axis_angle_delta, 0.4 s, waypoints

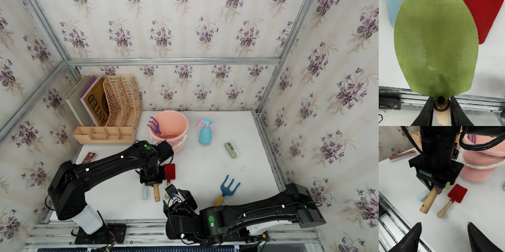R 96 -5 184, 71 51 -48, 60 -79 6, 62. L 180 82 112, -8 -1 -100, 16 -99 -1, 22. Camera -128 -61 875, 65 -2 -76, -2 -100 1

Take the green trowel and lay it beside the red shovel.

right position: -0.9 2.7 -2.2; rotation: 0.24 -0.09 -0.97 18.9; gripper: 6.1
left position: 0.1 -0.6 0.7; rotation: -0.75 -0.40 0.53 1.5; gripper: 0.0
